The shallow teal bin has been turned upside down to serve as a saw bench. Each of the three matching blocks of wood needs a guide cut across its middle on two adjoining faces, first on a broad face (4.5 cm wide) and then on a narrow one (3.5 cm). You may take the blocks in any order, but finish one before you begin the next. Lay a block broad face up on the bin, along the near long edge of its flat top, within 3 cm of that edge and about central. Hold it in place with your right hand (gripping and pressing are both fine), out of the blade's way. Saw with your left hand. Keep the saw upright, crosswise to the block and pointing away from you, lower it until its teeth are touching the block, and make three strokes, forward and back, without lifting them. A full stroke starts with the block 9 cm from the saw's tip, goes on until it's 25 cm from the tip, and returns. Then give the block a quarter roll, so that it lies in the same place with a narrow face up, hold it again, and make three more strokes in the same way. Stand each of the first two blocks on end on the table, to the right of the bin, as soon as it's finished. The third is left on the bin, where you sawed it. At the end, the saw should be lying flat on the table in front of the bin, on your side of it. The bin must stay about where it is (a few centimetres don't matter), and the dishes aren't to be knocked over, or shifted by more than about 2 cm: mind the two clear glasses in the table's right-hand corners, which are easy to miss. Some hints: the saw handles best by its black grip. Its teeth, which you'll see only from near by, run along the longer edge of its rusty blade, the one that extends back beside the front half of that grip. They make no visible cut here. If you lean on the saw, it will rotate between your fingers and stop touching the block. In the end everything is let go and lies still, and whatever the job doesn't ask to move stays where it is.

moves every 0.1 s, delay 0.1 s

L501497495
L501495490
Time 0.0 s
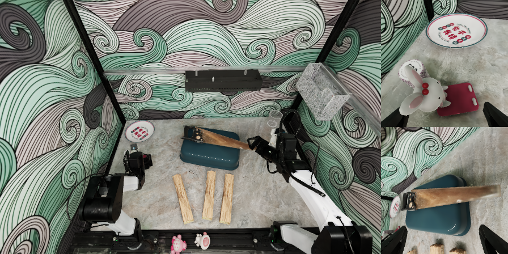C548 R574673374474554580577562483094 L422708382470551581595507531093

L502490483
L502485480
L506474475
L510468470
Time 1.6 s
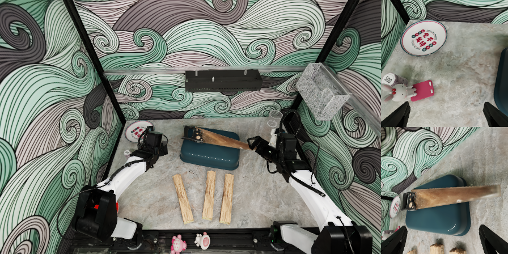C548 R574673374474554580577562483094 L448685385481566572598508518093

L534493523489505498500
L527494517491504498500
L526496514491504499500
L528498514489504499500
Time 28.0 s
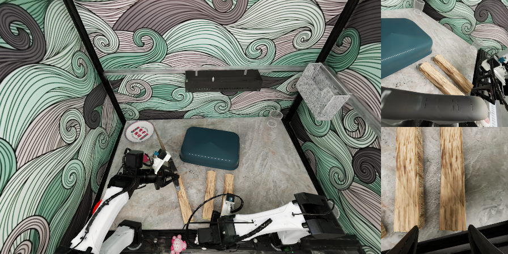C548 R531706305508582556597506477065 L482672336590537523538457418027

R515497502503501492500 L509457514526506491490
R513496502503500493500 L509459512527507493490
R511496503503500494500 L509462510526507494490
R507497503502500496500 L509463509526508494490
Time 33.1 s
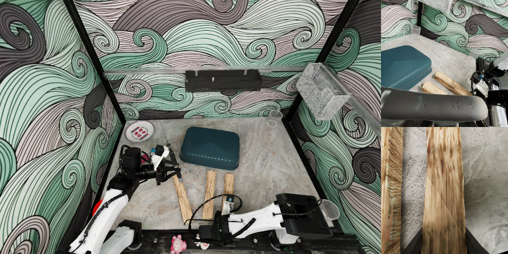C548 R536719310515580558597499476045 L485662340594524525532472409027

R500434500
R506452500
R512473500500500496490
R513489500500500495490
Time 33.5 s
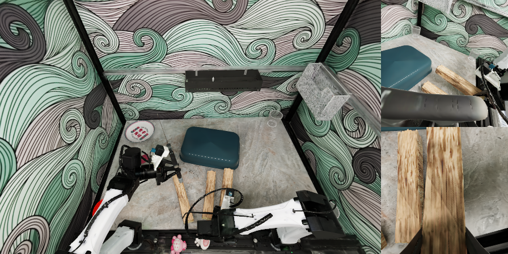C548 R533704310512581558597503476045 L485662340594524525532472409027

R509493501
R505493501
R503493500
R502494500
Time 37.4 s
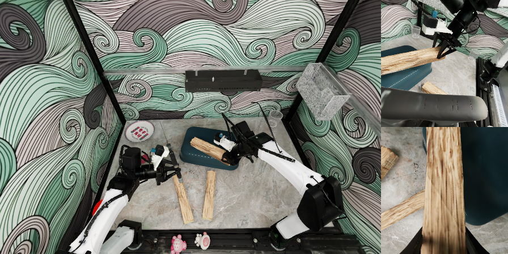C548 R539683368461588528556499583045 L485662340594524525532472409027

R486493540510464517490
R487498538511466518490
R484496527510473517490
R484500520508479516490
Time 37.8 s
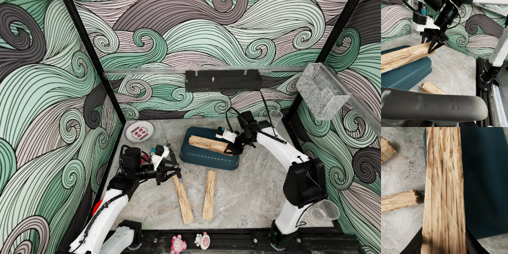C548 R542686379452586520537499593045 L485662340594524525532472409027

R484501515507483516490
R485502516506486516490
R485501515505489516490
R484500513505492515490
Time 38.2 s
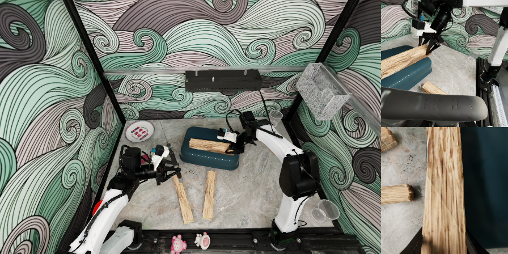C548 R544691382449585514526499597045 L485662340594524525532472409027

R482497511505494515490
R481496509505495515490
R482500508504496515490
R483503506503496514490
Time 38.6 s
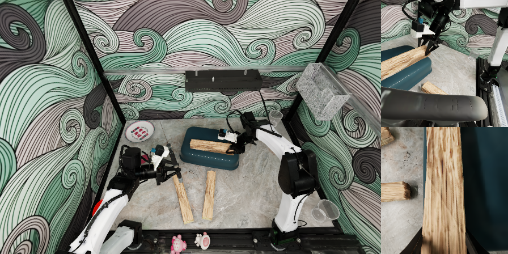C548 R545693383449584515524498597045 L485662340594524525532472409027

R483504505502496514490
R483503506502496514490
R483502506502496514490
R483501506502496514490
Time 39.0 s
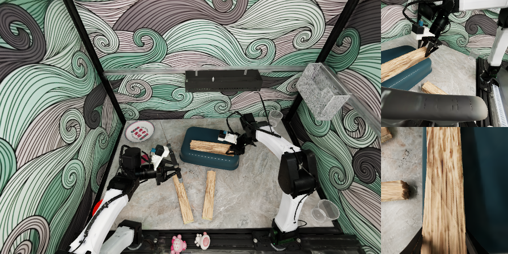C548 R545695383449585515525498597045 L485662340594524525532472409027

R483499505502496514490
R482498505502496514490
R482497505502496514490
R482497505502496514490
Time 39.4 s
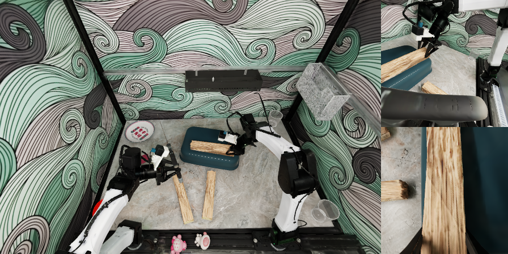C548 R545696383448584515525498597045 L485662340594524525532472409027

R483496504502496513490
R485493503502497512490
R487491502502497511490
R489491501501497509490
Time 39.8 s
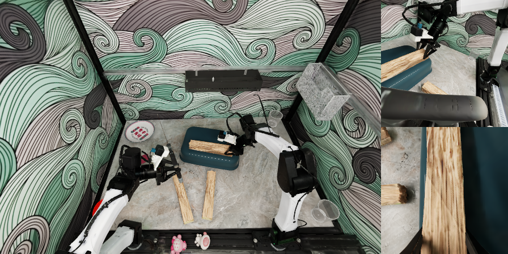C548 R543697384444581515524499597045 L485662340594524525532472409027

R492493499500498506490
R494495498500499504490
R497497498
R498499499
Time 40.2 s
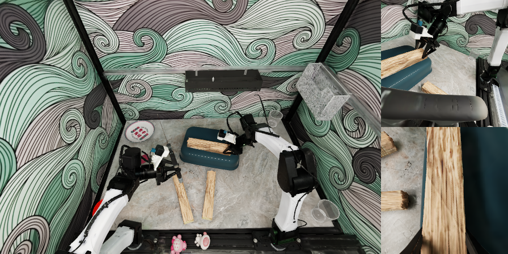C548 R541695385438577515522499598045 L485662340594524525532472409027

R500499498
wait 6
R501505500500500499490
R501512500500500498490
R502518500500500497490 L509501487501506501490
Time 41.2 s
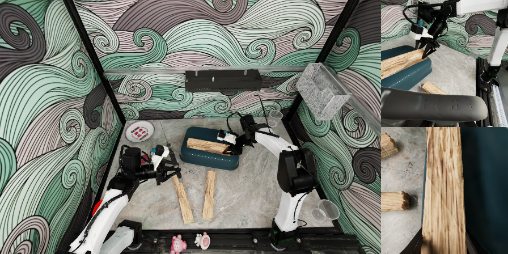C548 R541696384438577514522500598045 L485662340594524525532472409027

R502520502500500496490 L517502474502513502490
R503517504501500496490 L517503474502514502490
R503513505501500496490 L519504469502516502490
R503512505500500496490 L519504466503518502490
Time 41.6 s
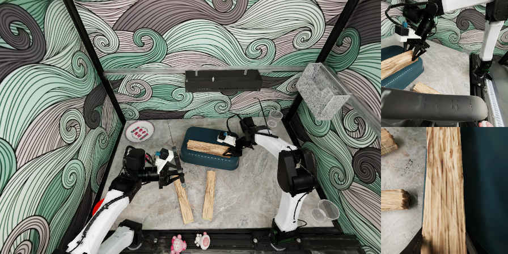C548 R541699383438577514522500598045 L489663334596525516522474406027

R503512504500501496490 L516503471502515502490
R503512504500501496490 L518502467503517503490
R503511504500501496490 L519502466503518503490
R503510503500500497490 L516501472503515502490
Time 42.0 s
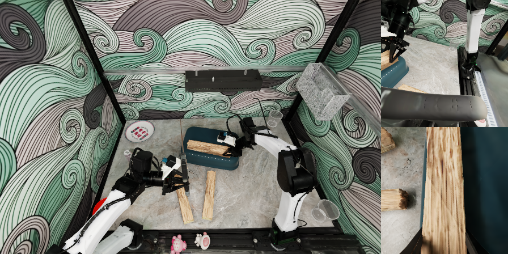C548 R541700384439578514522500597045 L495664324596527500506477403027

R502507501 L517504470501516503490
R501503500 L516507472498514503490
L516508472497514504490
L512508479497510504490
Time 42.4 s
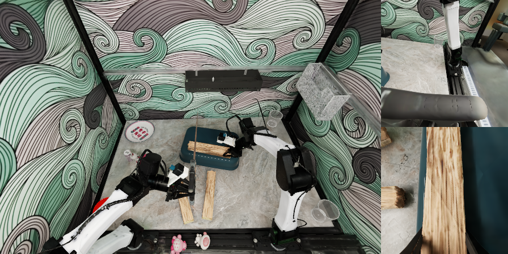C548 R542702384440579514523500597045 L501663314595528484489481402027

L506510485495506504490
L502511488493503504490
L501512488492502504490
L500514487491501504490
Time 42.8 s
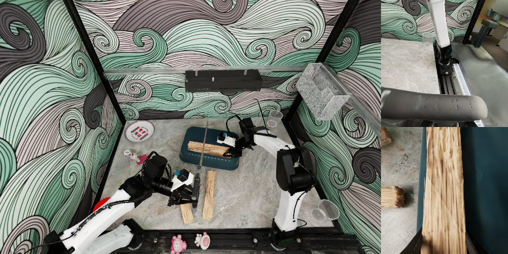C548 R542702384440579514522500597045 L503664309593529476481479404027

L499516487491501504490
L499517489491501504490
L499518490492500504490
L500517490492501504490
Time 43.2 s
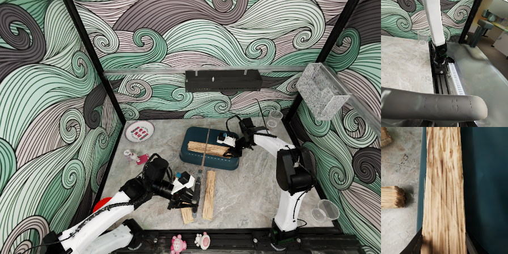C548 R542702384440579514522500597045 L503665305592529472479474406027

L500516490493501504490
L500514494494500503490
L499513496495499503490
L499512498496499502490
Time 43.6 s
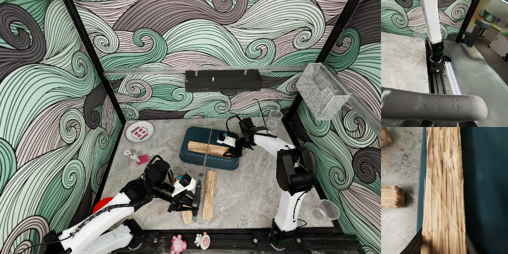C548 R542702384440579514522499597045 L504667303591529470478470407027

L499512498496499502490
L499512499497499502490
L499512498497499502490
L499510499497500503490
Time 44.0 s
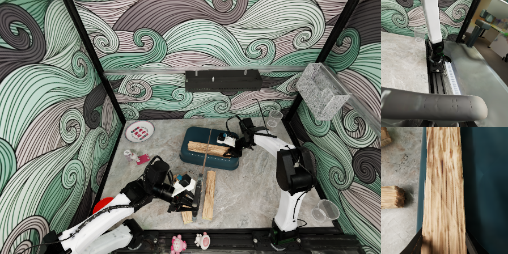C548 R542702384440579514522499598045 L503668303591529470479469407027

L500506499
L500502500
hold
hold
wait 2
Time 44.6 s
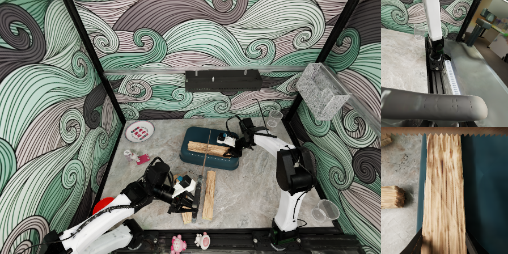C548 R542702384440579514522499598045 L503669302591529470480468408027

hold
hold
hold
hold
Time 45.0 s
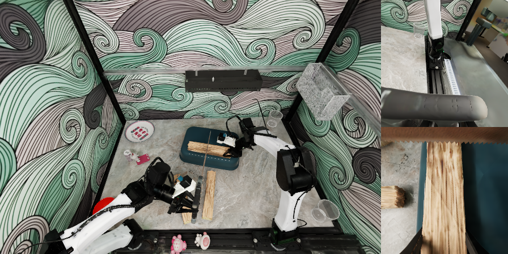C548 R542702384440579514522499598045 L503670302590530469480466408027

L500498500
L501498501
L502512501
L503526502
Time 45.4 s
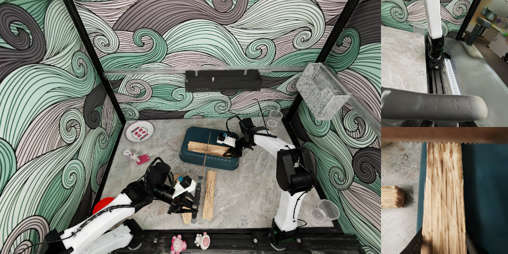C548 R542702384440579514522499598045 L503670302590530469480466408027

L500532498496499503490
L496533493490499507490
L498521503490500505490
L500517513489501505490
